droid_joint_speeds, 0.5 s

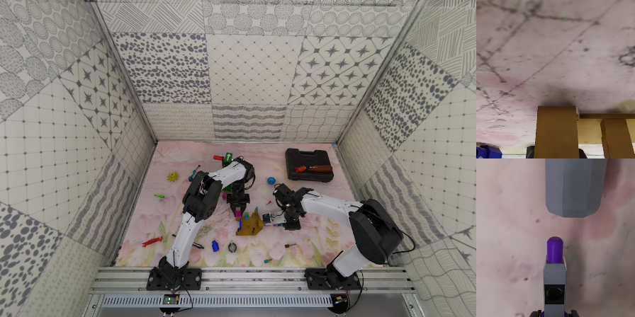R joints 36 92 52 -50 1 -56, 206 -159 29, -1 -1 -100, 100 2 -1, 15. L joints -36 133 105 -86 17 -33, 252 61 40, -50 -1 -87, 2 -100 0, 24. Camera -116 76 888, 64 -1 -77, 0 -100 2

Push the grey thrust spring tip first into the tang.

[0.01, 0.01, 0.01, 0.00, -0.01, 0.02, 1.00, 0.00, 0.00, 0.00, 0.00, 0.00, 0.00, 1.00]
